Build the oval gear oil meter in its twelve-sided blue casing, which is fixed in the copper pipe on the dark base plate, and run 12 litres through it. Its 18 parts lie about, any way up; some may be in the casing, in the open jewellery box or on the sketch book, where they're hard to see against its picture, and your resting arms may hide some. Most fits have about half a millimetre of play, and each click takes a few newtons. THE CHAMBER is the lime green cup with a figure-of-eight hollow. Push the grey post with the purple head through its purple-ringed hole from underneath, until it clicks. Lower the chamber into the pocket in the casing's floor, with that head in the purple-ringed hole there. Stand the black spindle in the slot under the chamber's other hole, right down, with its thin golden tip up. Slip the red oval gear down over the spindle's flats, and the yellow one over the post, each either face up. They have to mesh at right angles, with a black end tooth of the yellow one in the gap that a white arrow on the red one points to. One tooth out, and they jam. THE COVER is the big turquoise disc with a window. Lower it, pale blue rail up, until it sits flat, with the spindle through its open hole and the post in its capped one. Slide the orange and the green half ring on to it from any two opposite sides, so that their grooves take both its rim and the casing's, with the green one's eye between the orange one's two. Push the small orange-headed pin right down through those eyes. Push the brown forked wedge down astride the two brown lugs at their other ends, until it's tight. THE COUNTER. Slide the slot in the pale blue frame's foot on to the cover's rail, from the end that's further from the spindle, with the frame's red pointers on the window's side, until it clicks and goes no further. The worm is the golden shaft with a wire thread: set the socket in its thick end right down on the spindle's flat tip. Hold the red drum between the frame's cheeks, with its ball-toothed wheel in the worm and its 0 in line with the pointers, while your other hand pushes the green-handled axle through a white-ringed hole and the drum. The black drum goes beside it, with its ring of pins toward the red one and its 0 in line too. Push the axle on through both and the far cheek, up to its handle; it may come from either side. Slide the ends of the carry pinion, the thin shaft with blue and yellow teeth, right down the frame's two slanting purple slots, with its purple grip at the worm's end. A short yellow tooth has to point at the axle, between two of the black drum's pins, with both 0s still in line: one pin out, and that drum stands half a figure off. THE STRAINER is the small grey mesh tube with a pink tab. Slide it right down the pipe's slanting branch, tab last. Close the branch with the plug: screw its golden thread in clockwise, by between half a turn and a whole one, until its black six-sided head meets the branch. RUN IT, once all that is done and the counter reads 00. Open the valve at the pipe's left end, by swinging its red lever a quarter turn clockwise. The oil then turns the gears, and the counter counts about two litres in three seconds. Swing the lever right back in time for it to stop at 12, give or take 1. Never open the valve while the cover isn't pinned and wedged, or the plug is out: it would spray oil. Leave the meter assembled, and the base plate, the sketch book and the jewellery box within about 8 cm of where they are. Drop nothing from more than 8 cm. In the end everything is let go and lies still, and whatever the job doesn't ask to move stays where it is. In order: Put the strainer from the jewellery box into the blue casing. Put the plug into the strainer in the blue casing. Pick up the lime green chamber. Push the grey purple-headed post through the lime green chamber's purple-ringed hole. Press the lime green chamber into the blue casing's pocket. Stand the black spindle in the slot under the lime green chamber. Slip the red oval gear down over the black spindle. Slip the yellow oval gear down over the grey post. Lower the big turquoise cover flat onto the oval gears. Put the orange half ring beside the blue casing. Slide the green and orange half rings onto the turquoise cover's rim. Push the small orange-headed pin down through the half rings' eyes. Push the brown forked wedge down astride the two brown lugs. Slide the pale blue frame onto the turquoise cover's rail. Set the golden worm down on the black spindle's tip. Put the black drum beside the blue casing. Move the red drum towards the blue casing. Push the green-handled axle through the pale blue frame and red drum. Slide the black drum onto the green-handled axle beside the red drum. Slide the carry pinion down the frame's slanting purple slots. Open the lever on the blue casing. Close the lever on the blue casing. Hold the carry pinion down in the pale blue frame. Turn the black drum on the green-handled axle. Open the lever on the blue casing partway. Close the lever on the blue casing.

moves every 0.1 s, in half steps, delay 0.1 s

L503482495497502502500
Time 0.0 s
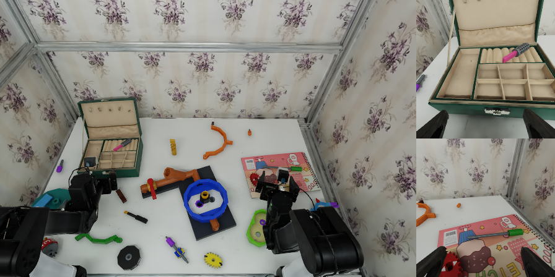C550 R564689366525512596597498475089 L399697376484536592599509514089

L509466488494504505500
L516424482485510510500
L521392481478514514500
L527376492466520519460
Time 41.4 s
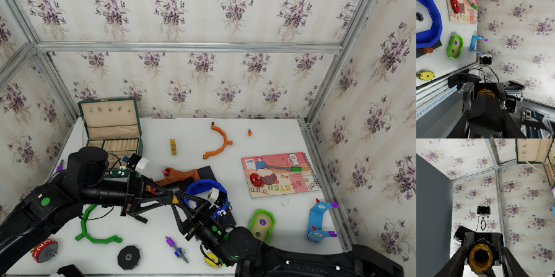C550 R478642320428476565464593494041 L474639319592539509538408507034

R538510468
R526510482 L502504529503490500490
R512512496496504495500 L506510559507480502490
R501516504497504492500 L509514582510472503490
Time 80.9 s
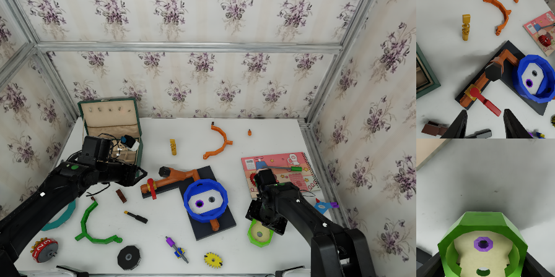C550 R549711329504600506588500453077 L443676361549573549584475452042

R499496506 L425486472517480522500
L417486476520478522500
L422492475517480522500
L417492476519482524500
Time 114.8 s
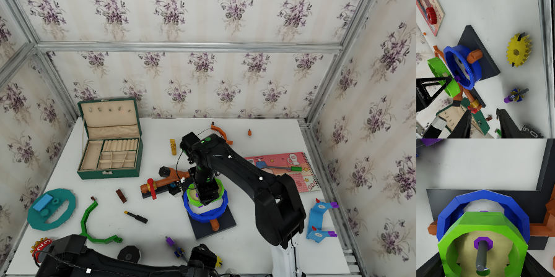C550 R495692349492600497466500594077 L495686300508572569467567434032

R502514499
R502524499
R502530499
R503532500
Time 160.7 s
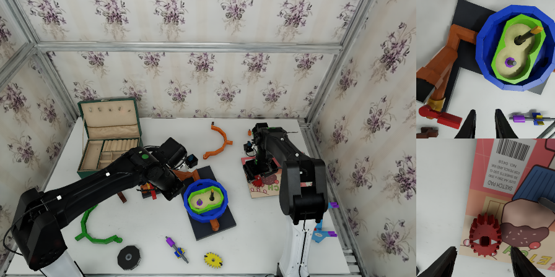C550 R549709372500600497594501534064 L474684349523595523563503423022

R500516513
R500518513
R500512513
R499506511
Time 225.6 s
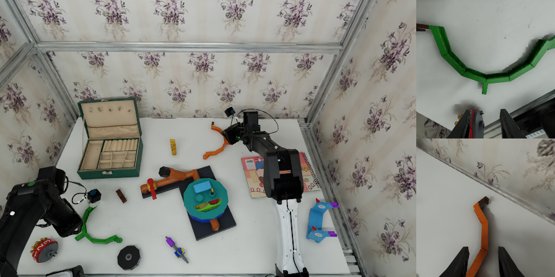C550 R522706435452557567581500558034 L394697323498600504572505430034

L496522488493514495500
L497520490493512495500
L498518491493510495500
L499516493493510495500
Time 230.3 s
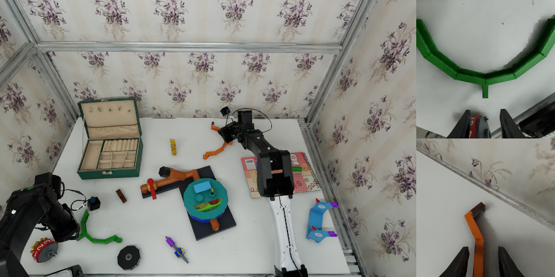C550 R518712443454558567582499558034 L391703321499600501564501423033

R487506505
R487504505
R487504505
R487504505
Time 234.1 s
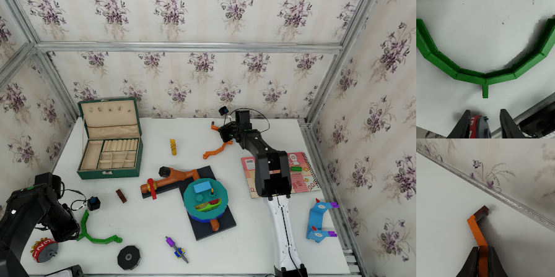C550 R516713444453558567582500557010 L391703321499600501564501423033

R503378475494492525490
R509348450493488536490
R507354464501490530490
R513340455505490532490
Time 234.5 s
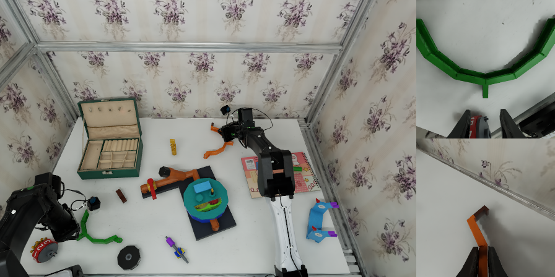C550 R517707438446559560580513559010 L391703321499600501564501423033

R512358450508490529490
R516380429504488528490
R514384433509488524490
R516390436513490520490
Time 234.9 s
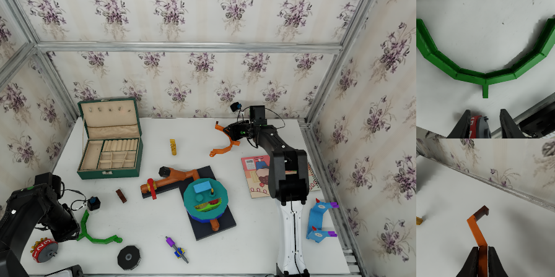C550 R521697428438556555576526559010 L391703321499600501564501423033

R522396434516492518490
R524402433520492515490
R524412433520492512490
R522420434522492508490
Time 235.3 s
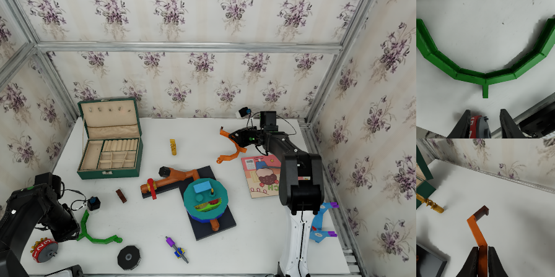C550 R526692415433553553573533560010 L391703321499600501564501423033

R521428436522494506490
R519436434524494501490
R520444431524494499490
R519448434525494496490
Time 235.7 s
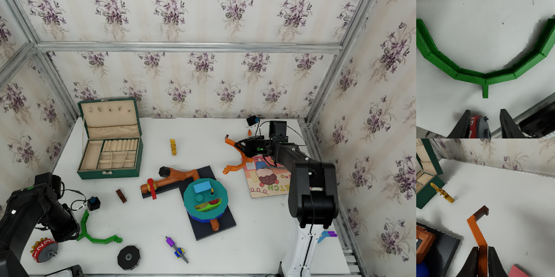C550 R531691402432551553573535559010 L391703321499600501564501423033

R518456435526494495490
R516464436525494493490
R515470438525496490490
R510476439524496489490
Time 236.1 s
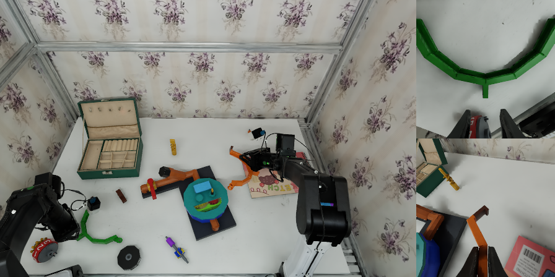C550 R534693388433552553573533559010 L391703321499600501564501423033

R507480441527498486490
R508486445526498485490
R506494449525502480490
R504498453526502477490
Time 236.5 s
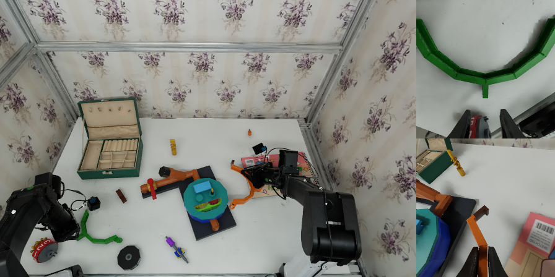C550 R534697374435553554574529561010 L391703321499600501564501423033

R503502455527504476490
R499504463527504476490
R493502472527504476490
R493496485526504477490
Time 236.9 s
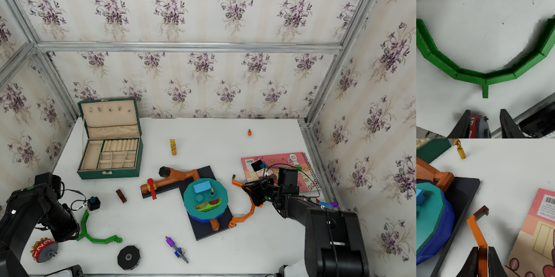C550 R534704362441557556577520560010 L391703321499600501564501423033

R496488495525504480490
R498482504525504483490
R501476514523504487490
R500476516521504488490
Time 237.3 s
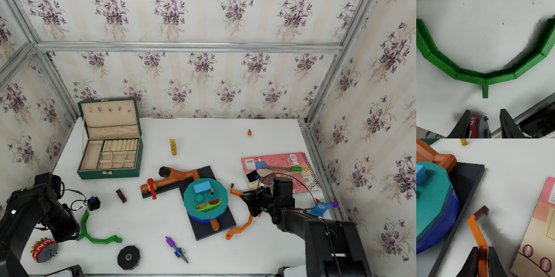C550 R533708356446560559579513560010 L391703321499600501564501423033

R500476516521502491490
R496476511518502491490
R496476511518502491490
R494476512518502491490
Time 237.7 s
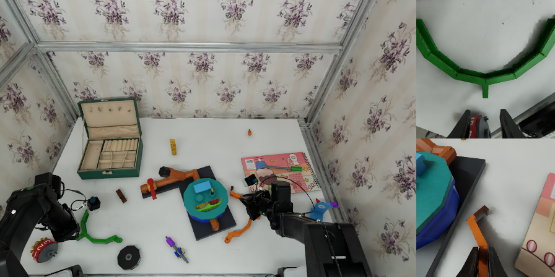C550 R532710354448561560580508560010 L391703321499600501564501423033

R495478514519502492490
R497476515518504494490
R500472520518504496490
R500466523516502498490
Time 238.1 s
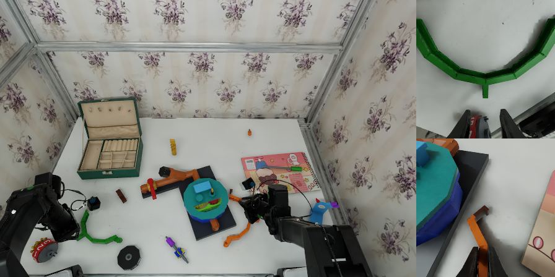C550 R532712352450562561580505560010 L391703321499600501564501423033

R500464526516502498490
R500466526514502499490
R500466523514502499490
R499466524514502499490
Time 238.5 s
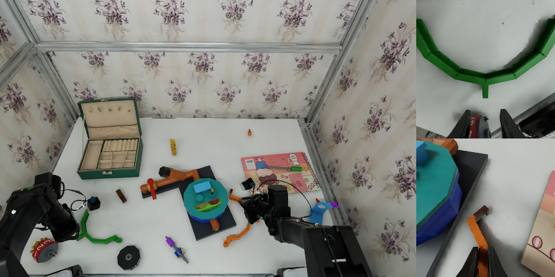C550 R532712352451562562580504560010 L391703321499600501564501423033

R499468521513502500490
R498476520510500500490
R500484516506500501490
R500490510
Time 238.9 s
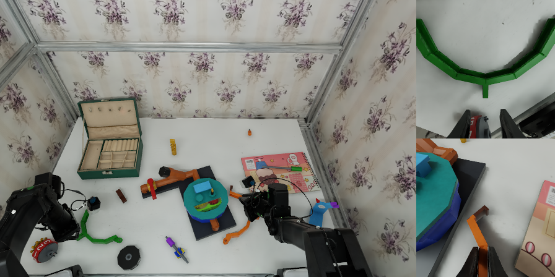C550 R532709354452559565580501559010 L391703321499600501564501423033

R500498503
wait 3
R502508499
R504514499
R504518499500502500490
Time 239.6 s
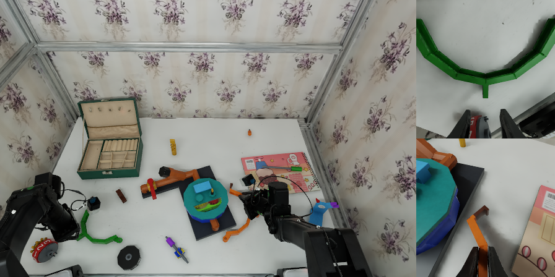C550 R532707356452558566580500559010 L391703321499600501564501423033

R503522498
R502524493
R505528491
R507530489
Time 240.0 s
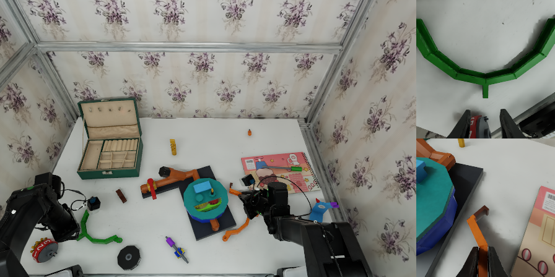C550 R532709356451557567580499559010 L391703321499600501564501423033

R504530489494502499490
R504528489
R504522489
R506520488
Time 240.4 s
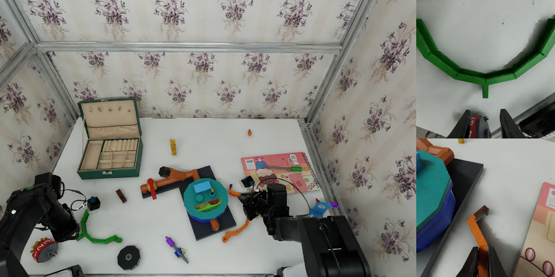C550 R532711356451557566580499559010 L391703321499600501564501423033

R506518488
R506518488
R505518486494502499490
R505520486494500499490
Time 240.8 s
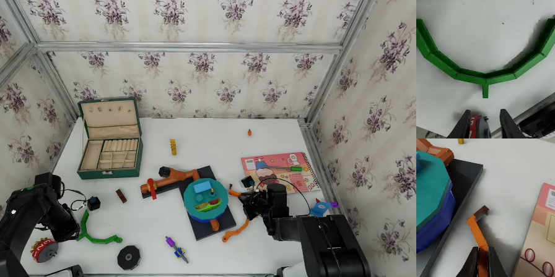C550 R532711357451556567580499559010 L391703321499600501564501423033

R503516488
R503510495
R502506496
R501506494
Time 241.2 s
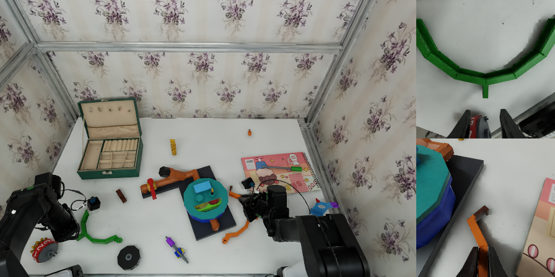C550 R532713356452557566581500559010 L391703321499600501564501423033

R501506494
R501506494
R500500500500500500490
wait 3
R500500500500500500514 L500518500
R500500500500500500512 L498538501
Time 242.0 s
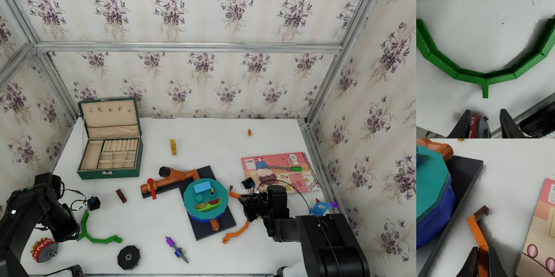C550 R532713356452557566581500559011 L391703321499600501564501423033

R509490488500500500510 L500552500
R516478478 L502560496
R521466468 L499554498
R519462462 L500548503
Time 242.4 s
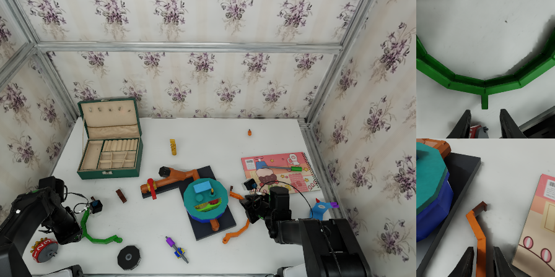C550 R535712354453557567582499557022 L391709321499600500564501423033

R515464460495482497500 L498540501
R511468459487470493500 L498534501499500498500
R512468457483458488500 L499524498
R513462455485450487500 L500518497
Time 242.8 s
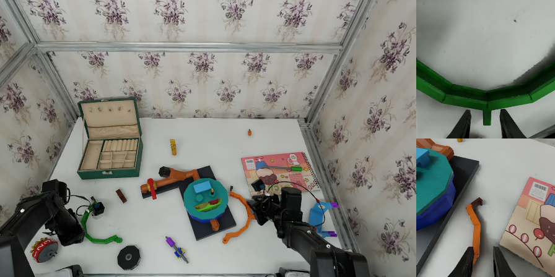C550 R540705350453559566580496560022 L391714322499600501564501423033

R516472442482444486511 L502514493
R513480432480442488511 L503514490
R507490428479440489506 L504514489
R504496428480440490500 L504514489
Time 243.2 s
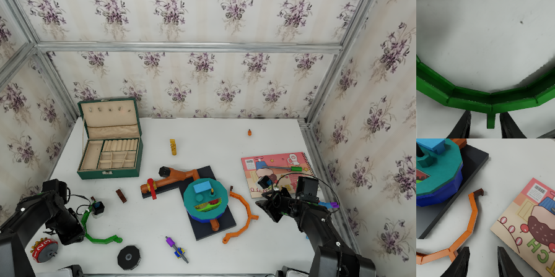C550 R547701347448568552566493575032 L390714322499600502564502423033

R494496441486454495500 L503512490
R494496447486454495500 L501506494
R493496452488456494500
R497494464489464496500
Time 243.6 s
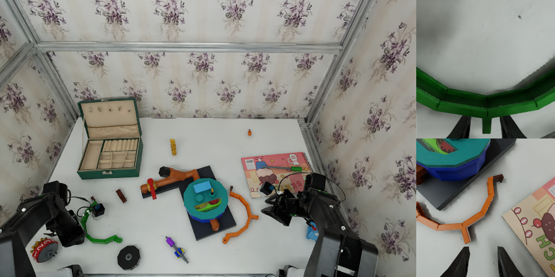C550 R550702341443575535547495588032 L391716321500600500564500423033

R497500467489466493500
R494504467489468493500
R495506471488466491500
R493506475488470491500
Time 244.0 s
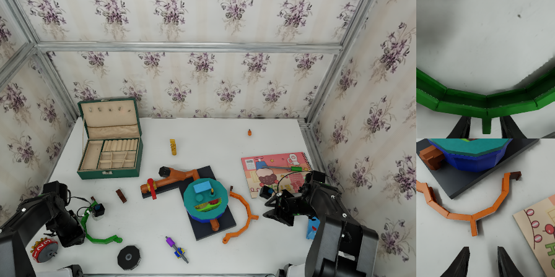C550 R550704338442578523532496595032 L391716321500600500564500423033

R488506479488472491500
R485506481488474491500
R486500483491480495500
R492496486490488497500
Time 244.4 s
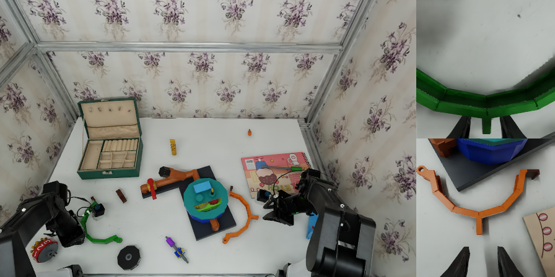C550 R550706337444581514520497598032 L391716321500600500564500423033

R492490486493494501500
R493490488491496502500
R492488486491496502500
R492488486491496502500
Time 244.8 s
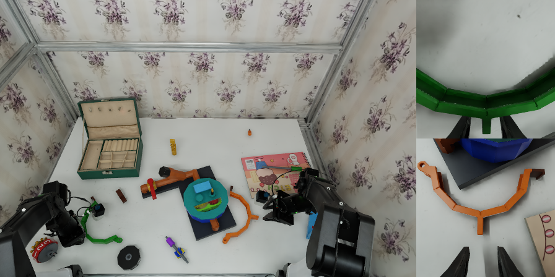C550 R550707337444582512517497598032 L391716321500600500564500423033

R493490488494498502500
R494494489494498502500
R497496492
R498498497
